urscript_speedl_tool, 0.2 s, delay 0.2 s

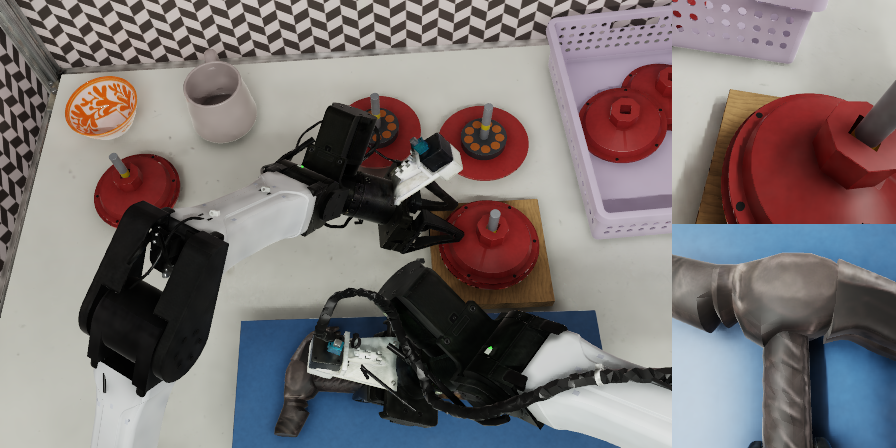R -40 757 194, -62 78 5, 8 0 100, 19. L 73 784 413, 89 46 -6, 5 -23 -97, 51. Camera 847, -8 88 47, 100 10 0

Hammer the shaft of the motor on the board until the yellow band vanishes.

speedl(in_tool([0.000, 0.000, 0.000, 0.00, 0.00, 0.02]), a=5) # right
rq_move(98) # right
speedl(in_tool([0.000, 0.000, 0.000, 0.00, 0.00, 0.00]), a=5) # left
rq_move(117) # left
